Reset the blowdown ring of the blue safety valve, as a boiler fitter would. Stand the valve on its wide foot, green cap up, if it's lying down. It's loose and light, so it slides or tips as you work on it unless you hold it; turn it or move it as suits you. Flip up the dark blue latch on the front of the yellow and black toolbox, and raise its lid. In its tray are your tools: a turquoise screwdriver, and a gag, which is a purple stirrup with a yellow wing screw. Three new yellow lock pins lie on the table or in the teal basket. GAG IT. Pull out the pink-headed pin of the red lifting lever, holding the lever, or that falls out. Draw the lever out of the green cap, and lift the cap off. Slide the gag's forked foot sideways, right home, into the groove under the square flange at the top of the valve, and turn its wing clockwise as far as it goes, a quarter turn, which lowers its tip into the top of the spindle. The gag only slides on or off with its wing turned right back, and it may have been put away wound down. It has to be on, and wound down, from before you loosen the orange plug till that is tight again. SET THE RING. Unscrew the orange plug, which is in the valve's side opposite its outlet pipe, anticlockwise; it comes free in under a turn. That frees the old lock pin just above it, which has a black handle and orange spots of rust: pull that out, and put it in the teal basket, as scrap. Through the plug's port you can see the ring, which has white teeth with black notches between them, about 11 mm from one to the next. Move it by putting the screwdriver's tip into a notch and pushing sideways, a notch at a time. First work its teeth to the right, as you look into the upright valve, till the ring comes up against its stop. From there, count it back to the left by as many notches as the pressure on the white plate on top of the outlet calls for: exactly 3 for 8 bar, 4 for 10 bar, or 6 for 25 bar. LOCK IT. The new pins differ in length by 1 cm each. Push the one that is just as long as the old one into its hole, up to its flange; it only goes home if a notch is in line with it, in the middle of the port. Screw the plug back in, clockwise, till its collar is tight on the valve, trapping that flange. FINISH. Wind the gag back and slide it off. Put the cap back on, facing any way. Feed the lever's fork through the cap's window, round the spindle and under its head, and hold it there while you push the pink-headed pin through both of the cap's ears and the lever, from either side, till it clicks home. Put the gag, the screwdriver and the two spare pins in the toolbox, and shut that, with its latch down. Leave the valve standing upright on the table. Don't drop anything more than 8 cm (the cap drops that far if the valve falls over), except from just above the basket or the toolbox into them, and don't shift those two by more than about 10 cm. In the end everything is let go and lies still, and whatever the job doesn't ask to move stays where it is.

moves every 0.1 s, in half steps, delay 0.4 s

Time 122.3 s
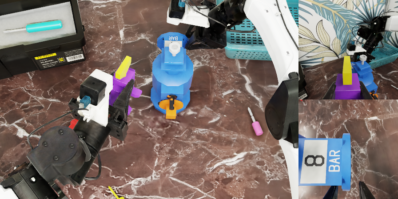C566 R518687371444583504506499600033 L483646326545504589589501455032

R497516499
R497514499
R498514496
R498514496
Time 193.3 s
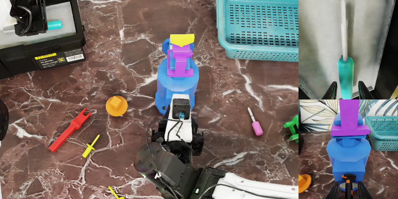C566 R509679325505530595600502494029 L428687385505595531486470595034

hold
R498498501500500500471 L500496500501500502466
R498500501500500500471 L500496500501500502466
R498498501500500500489 L498498501501500502480
R499502498500500500492 L496498500501500502480
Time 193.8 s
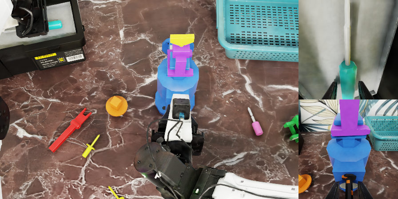C566 R509679325505530595600502494029 L428689385504595529486471595034

R499502498500500500492 L497498499501500502480
R499502498500500500492
hold
hold
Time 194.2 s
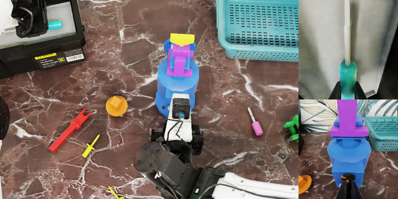C566 R509678325505529595600502494009 L428689385504595529486471595021

R500502496 L497494499
R499502494 L497492499
R499502485 L497458499507500501490
R502502477 L498426501513500500490
R500502469 L498394501520500499490
R502502463 L500364500526500499490
R501502455 L501374497523500498490
R502502448 L501398493519500498490
R503502443 L498430450511522499490
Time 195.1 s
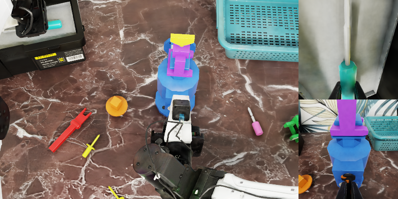C566 R509678324506529596600502493009 L428688385504595530486471595021

R505500442 L496452409505544502490
R506500439 L495452376505566502490
R511490439 L496432382515580499490
R532466460496510500492 L500436394520588499490
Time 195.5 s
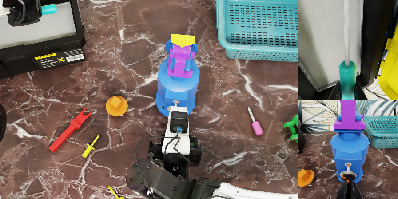C566 R508679318506528596600502493009 L428675386504592539486462592021

R551448482489514496492 L505454395517594498490
R587426524479520488492 L509478400513598498490
R608416552469520482492 L507488401509600500490
R619426576459518480492 L508496403507600501490
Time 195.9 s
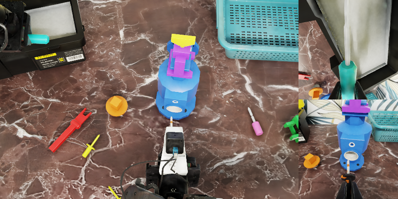C566 R506682308503532595600500497009 L425673364512594531512468594021

R615442577452510474492 L510498402506600499490
R604464581448502476492 L510504406506598499490
R596478584447496479492 L507508410504598498490
R590490585448490485492 L506512417504598498490
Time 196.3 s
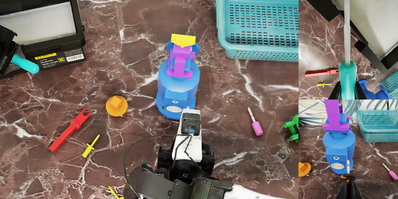C566 R516670314513541590599499486009 L424672348523594525550467580021

R583502589451486490492 L507516423504598498490
R577518590454484496492 L507522428503596496490
R573522591456482501492 L505528433503596496490
R572524589461480506492 L501536442504594498490
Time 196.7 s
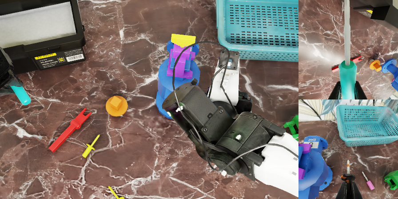C566 R534662331526558577596489476009 L423677335529595511581469551021

R572526589467480509492 L496544451502594499490
R573532587473480513492 L496556464500594500490
R570538586477480516492 L497566475498594501490
R570548584482480518492 L497578486496594502490
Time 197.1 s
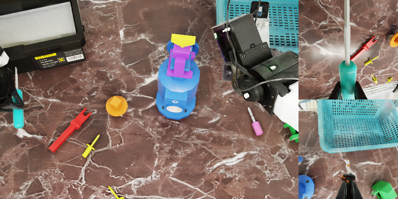C566 R551664349527573562596483478009 L422683326530595497595470510021

R568556585487480520492 L500582496498596501490
R562566583492478520492 L500572504500584500490
R560570587499480521492 L498560505502570499490
R540552574503482516492 L500544504501546497490
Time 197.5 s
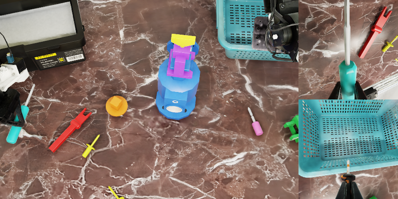C566 R566671365521583552597487482009 L420692321524596483591472470021

R524530559507484514492 L501536502500528496490
R504516549509486509492 L506534499499514494490
R494514547510488506492 L509534496497508495490
R491530546508490503492 L509522496497504495490
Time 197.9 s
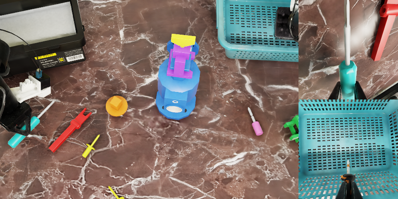C566 R580685377511588546599495486009 L420704321513596475574473438021

R494548547506494504492 L510512497497504495490
R495556549505496502492 L511504495497504495490
R497554553507496501492 L510500493497502493490
R496528542507496501492 L511500490495502494490
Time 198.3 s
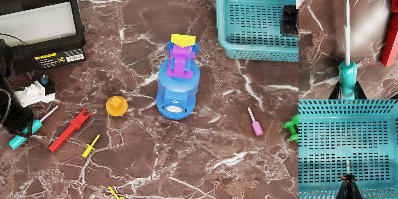C566 R584691384506588547599499489009 L419709322511596475569474432021

R497502530510496502492 L511500490495502494490
R494490516507496501492 L511500490495502494490
R494490512505496502492 L511498490495502494490
R494490510 L509498491496500495490
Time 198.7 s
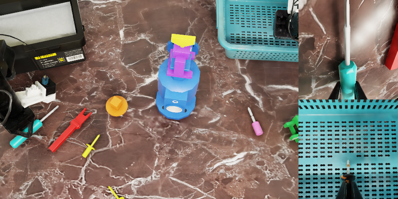C566 R584702389505589546600499490009 L419711322511596476568475431021

R495492509 L508498494
R495492509 L505498496
R496494506
R498494505
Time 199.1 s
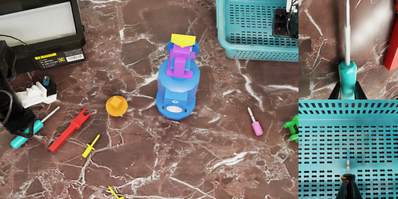C566 R584703391505588547600499491009 L419711322512596475567474431021

hold
hold
hold
R501504497
